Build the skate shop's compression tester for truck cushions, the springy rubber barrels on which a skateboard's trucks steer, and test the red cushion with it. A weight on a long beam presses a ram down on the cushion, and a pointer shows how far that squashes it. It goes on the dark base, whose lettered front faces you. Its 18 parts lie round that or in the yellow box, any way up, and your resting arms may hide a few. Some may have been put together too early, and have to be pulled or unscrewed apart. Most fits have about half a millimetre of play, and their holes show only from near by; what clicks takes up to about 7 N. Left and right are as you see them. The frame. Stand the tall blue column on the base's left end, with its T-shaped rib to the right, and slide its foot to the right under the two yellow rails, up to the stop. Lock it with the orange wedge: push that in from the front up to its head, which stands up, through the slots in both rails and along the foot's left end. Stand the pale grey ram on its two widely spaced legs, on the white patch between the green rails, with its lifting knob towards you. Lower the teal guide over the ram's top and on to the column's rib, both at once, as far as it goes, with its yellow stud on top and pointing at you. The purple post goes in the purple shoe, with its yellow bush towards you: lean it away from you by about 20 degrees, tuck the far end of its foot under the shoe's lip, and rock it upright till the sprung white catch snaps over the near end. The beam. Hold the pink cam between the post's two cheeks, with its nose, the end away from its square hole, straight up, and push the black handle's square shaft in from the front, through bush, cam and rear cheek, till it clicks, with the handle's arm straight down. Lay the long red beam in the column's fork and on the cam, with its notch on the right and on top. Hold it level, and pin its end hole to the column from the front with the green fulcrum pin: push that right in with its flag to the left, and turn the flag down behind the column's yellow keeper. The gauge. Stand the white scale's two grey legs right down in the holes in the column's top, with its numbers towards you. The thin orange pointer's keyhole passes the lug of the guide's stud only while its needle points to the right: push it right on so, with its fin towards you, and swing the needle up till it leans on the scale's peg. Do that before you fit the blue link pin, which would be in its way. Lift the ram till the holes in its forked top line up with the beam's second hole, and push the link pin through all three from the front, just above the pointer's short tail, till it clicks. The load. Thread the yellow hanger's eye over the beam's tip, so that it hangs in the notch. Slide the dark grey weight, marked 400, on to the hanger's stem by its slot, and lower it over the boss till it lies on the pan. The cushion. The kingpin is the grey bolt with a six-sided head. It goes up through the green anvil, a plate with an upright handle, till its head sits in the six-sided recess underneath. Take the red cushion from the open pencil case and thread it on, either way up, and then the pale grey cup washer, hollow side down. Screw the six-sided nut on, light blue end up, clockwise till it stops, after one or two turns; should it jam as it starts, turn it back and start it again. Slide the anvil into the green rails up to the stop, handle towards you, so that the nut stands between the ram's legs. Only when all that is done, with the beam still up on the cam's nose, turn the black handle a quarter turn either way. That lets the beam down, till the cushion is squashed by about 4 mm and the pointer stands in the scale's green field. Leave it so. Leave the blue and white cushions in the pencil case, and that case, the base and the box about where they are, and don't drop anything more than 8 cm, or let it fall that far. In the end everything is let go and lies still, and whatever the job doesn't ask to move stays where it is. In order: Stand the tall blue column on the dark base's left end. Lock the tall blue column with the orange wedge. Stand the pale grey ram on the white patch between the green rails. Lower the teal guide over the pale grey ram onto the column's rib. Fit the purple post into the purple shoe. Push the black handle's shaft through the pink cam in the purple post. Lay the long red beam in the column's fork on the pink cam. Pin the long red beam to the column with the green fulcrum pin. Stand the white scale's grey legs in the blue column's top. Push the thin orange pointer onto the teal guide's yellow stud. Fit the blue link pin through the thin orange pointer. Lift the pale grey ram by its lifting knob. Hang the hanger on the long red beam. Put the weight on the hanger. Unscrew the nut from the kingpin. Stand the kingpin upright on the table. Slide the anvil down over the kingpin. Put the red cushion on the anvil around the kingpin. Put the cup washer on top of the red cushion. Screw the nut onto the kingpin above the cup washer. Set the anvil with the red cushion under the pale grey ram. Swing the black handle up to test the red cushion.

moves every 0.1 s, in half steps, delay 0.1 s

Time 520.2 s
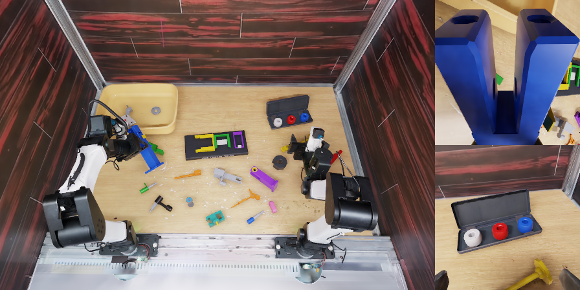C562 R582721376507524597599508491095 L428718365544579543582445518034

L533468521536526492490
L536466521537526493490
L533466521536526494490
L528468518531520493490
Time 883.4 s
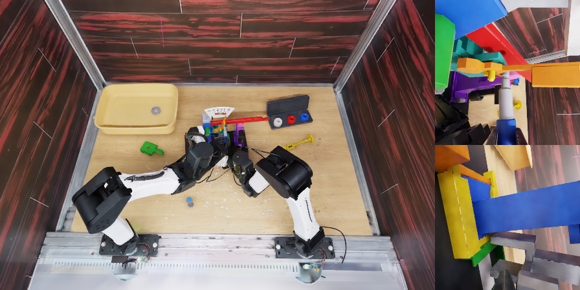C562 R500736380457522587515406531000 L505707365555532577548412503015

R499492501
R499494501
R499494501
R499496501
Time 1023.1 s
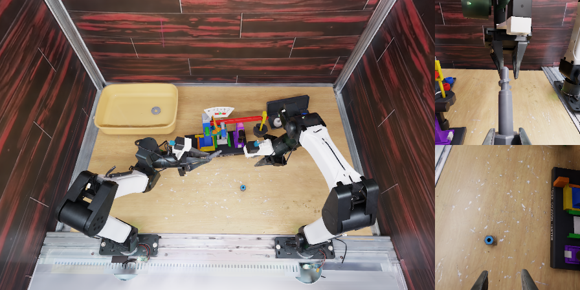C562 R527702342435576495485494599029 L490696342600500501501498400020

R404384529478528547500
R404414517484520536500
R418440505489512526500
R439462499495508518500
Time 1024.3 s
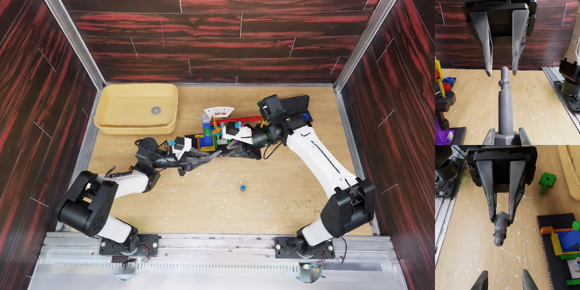C562 R505690344420560496500506600029 L490696342600500501501498400020

R492472500508502506500
R494472500508502506500
R496472498510500507500
R496472498510500507500
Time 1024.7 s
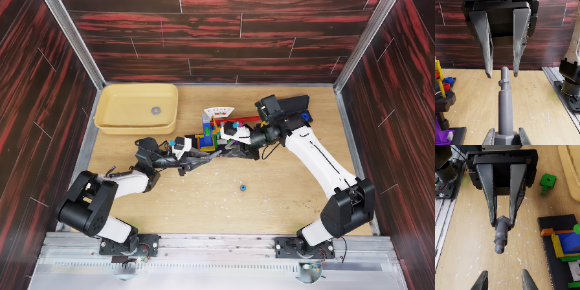C562 R504690344420561497501506600029 L490696342600500501501498400020

R496472496510500507500
R496476496508500506500
R497484497504498504500
R497494500
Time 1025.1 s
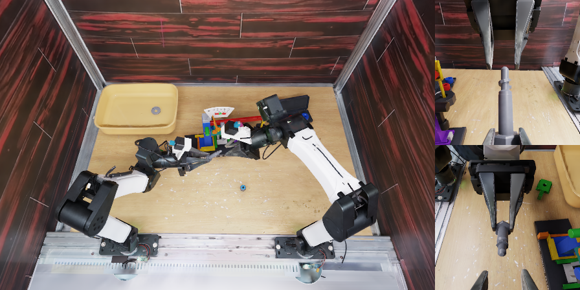C562 R504687343419559499501502600029 L490696342600500501501498400020

hold
hold
R480508499
R466514499497496500500
R458520498
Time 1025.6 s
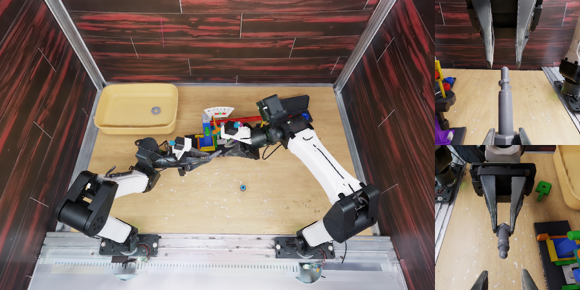C562 R503686343419558500501502600029 L490696342600500501501498400020

R472522504
R478524509
R484526509
R483530508
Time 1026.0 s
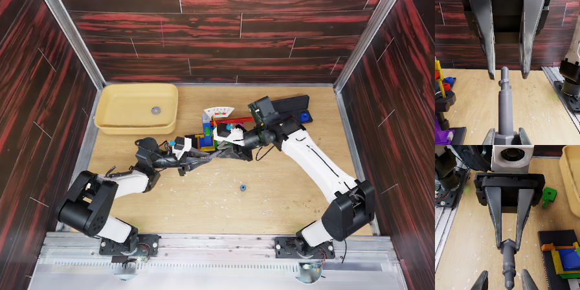C562 R497687342418557497497502600029 L490696342600500501501498400020

R484530509499504496500
R485528514500504494500
R487528512500504494500
R485528511500504494500
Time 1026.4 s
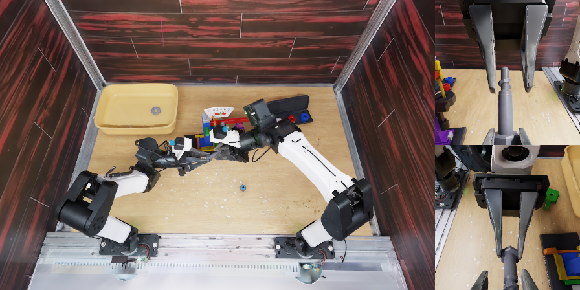C562 R495689341418557496497502600029 L490696342600500501501498400020

R490526509499504496500
R494522511499504496500
R500520511499504496500
R501518510500504494500
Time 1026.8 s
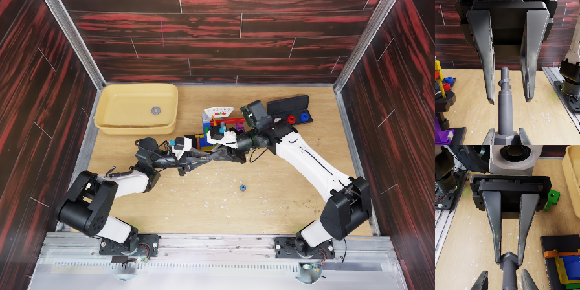C562 R493690342418557496497502600029 L490696342600500501501498400020

R501518510500504494500
R501518510500504494500
R501516507499504496500
R501512504
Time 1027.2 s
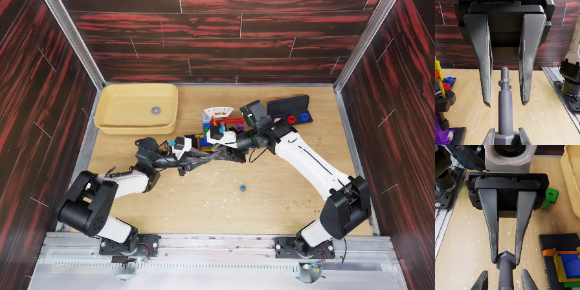C562 R493691342418558497498502600029 L490696342600500501501498400020

R501506501
hold
hold
hold
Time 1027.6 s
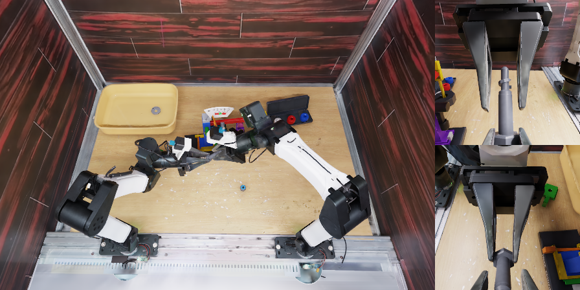C562 R493692343419559498499502600029 L490696342600500501501498400020

hold
R499498499500500500472
R499498499500500500472
R499498499500500500490
R499498499500500500490
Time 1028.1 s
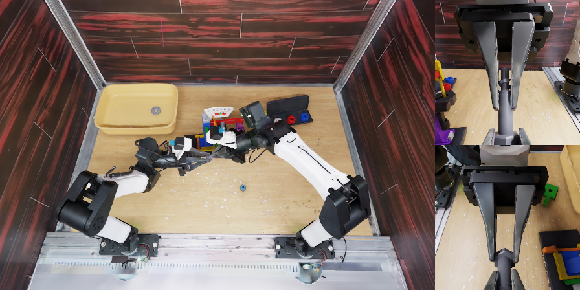C562 R493693343419559498499502600012 L490696342600500502502498400020

R499498499500500500490
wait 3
L500500500500500500514
L500500500500500500514
L500500500500500500513
R503498503
R504498504
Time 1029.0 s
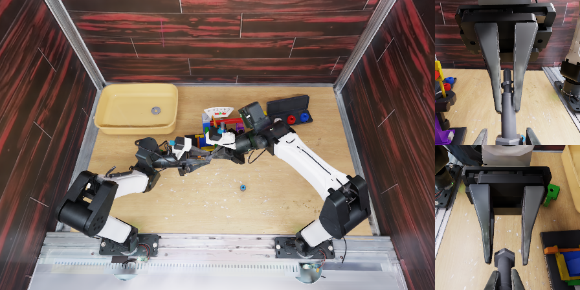C562 R493693342419559497499503600012 L490696342600499502502498400033

R504498504
R503498503
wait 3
L485502498
L469502499
L455502498
L447506492
L455512495487492504500
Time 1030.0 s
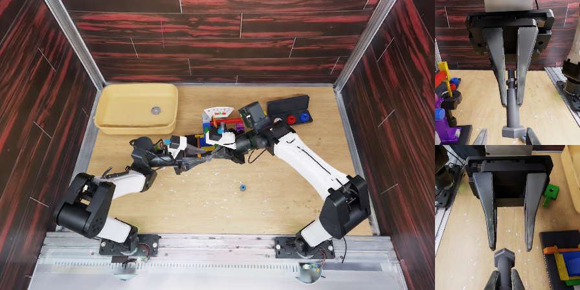C562 R493693342419559498499503600012 L487695343600499503503499400033

L465514500476480506500
L471516507466472507500
L472524517457462510500
L469534528450456511500
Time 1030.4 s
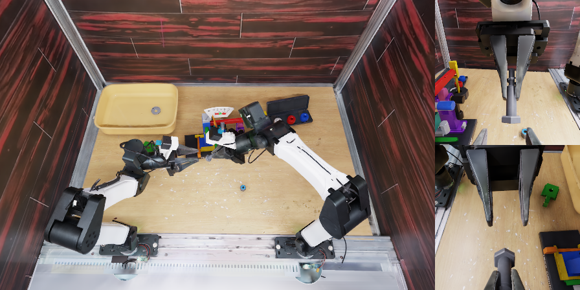C562 R493693343419559498499502600012 L481693343600499509509498400033

L469542531447454511500
L468546533444452510500
L466552534444452510500
L468552533444452510500
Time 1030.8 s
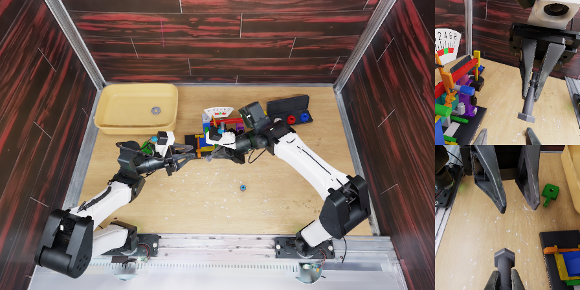C562 R493693342419559498499503600012 L477691346596504528528484405033

L468552530447452511500
L469550528447452511500
L469542528450452511500
L466536531453452511500
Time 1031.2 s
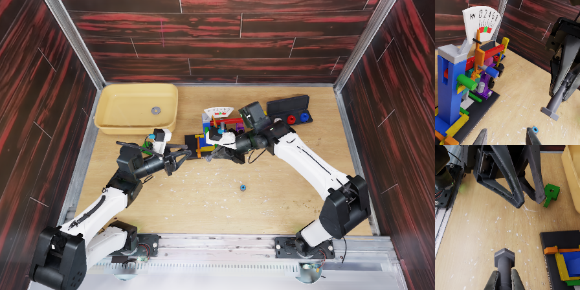C562 R493693342419559497499503600012 L472695350586516549551465421033

L466532531454452509500
L465534530456452508500
L464536525457452510500
L462536524457452510500
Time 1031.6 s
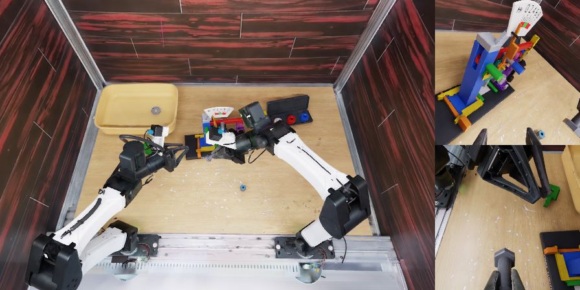C562 R493693342419559497499503600012 L469697354573530561567454442033

L462534524457450510500
R497528497501500483490 L462534524459450508500
R495556494500500467490 L459538524457450510500
R492578494502502452490 L458546522456450511500
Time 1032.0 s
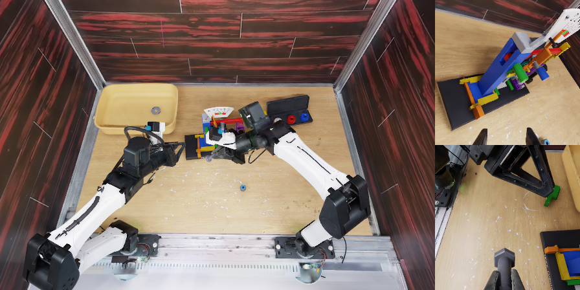C562 R493694342420560497499503600012 L465699357558543569579449466033

R493592490502504443490 L458546520457450512500
R500594492505506441490 L458546517458452511500
R506592497507508439490 L457548515458452511500
R508596500507508439490 L456550514458452511500
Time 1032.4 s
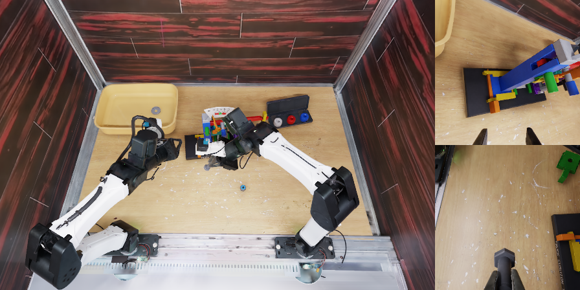C562 R490706339437577495497504600012 L461702361541557571585448493033

R510600502505510438490 L457550512460452512500
R514576503506510451490 L466542504470464509500
R514576503506508456490 L469538502473466509500
R514578503507508458490 L467538500473468509500
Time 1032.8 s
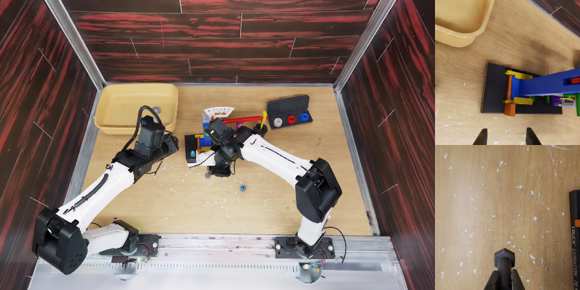C562 R489719338458590496499504600012 L457706364526569568585451518033

R508584503509506459490 L470536506474468510500
R508588500506506462490 L467542506470464511500
R508584503507506466490 L460548507466460513500
R510568507508506476490 L456554508461456514500
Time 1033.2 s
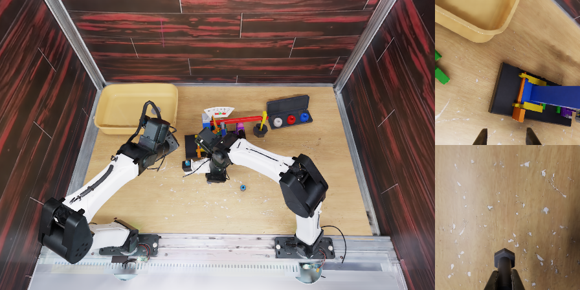C562 R489729337472596496500504600012 L455709366517575563583455532033

R510556507508506485490 L453558505460454512500
R511536506507504490490 L445562502458450514500
R511526503506504492490 L445562499458450514500
R510520502505502490490 L443564498460450515500
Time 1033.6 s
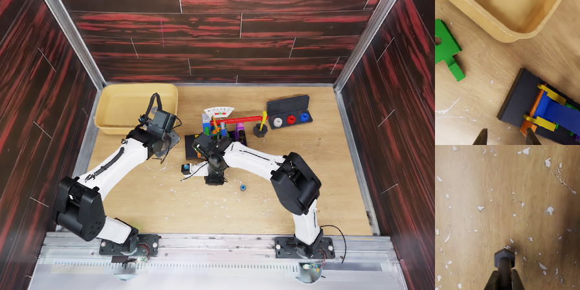C562 R488737338477597499502502600012 L451716370502586551575465556033

R513520499505502490490 L445566496458452517500
R514518498502502490490 L444566492458454517500
R513520496502502490490 L447560489461458517500
R512516495502502490490 L451552485465464516500
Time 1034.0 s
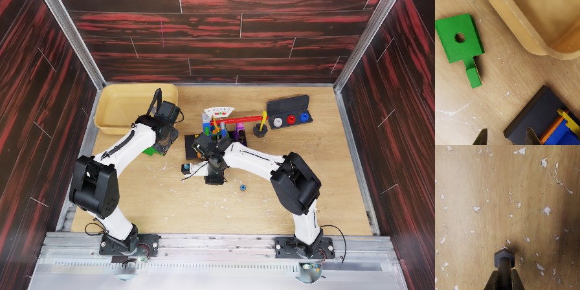C562 R489737339478598500502500600012 L447723374490593535562478575033

R509514495502500493490 L455544481470470514500
R506508497 L460540480474474513500
L463536477475478512500
L466534477477480513500
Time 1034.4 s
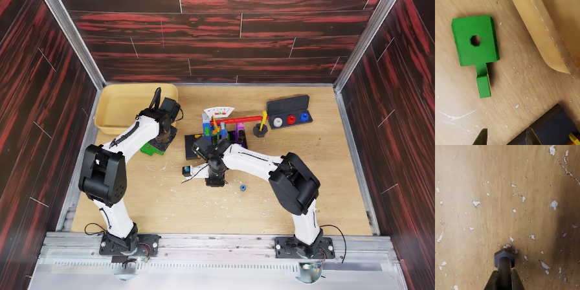C562 R490739338481598501502500600012 L444728375485596525552486584033

L468534480477482513500
L468532480477484513500
L467532479477484513500
L470526476480488510500
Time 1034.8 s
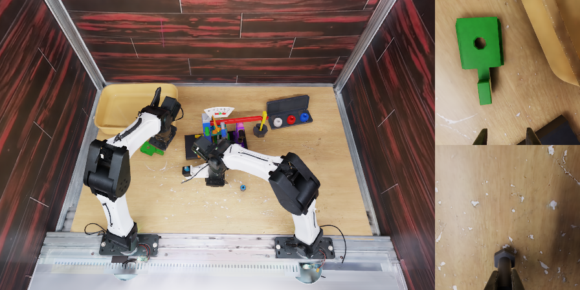C562 R490739338481598501502499600012 L443731376483596520546490588033

L473522473483490511500
L476518474483494511500
L476518474484494509500
L477518475484496509500
